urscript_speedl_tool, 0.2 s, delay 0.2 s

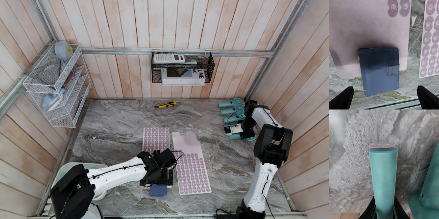R 475 859 530, 10 100 0, -1 0 100, 22. L -7 823 263, 15 98 9, 99 -15 -4, 94. Camera 896, 2 76 64, 100 -3 0

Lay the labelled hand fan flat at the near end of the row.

speedl(in_tool([-0.001, 0.001, 0.026, 0.06, 0.00, 0.00]), a=5) # right
rq_move(255) # right
speedl(in_tool([0.000, 0.000, 0.000, 0.00, 0.00, 0.00]), a=5) # left
rq_move(1) # left
